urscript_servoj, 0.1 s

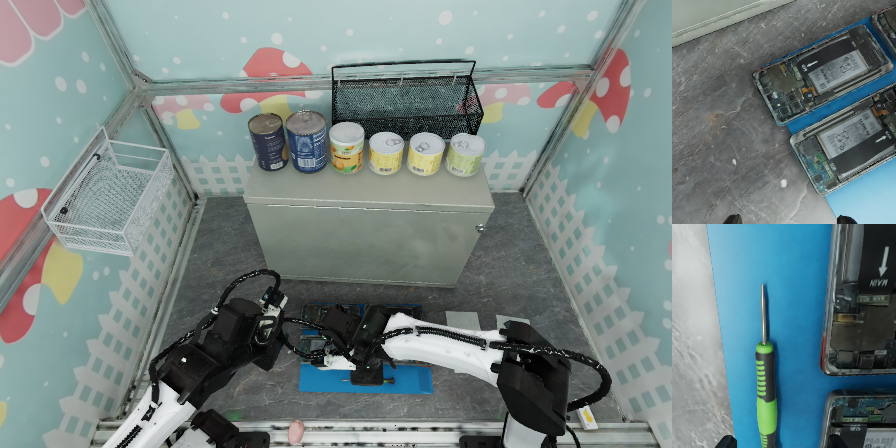R joints 64 104 75 -58 0 -26, 155 -3 72, 4 4 -100, 100 -2 4, 40. L joints -31 43 40 -47 -1 0, 201 191 163, 55 -31 -77, -49 -87 0, 39. Camera -91 35 908, 62 3 -78, 2 -100 -3
servoj([1.1099, 1.8100, 1.3056, -1.0084, 0.0085, -0.4616]) # right
rq_move(146) # right
servoj([-0.5485, 0.7440, 0.7035, -0.8272, -0.0254, 0.0035]) # left
rq_move(148) # left

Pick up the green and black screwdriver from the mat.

servoj([1.1079, 1.8172, 1.3039, -1.0534, -0.0071, -0.4700]) # right
rq_move(146) # left
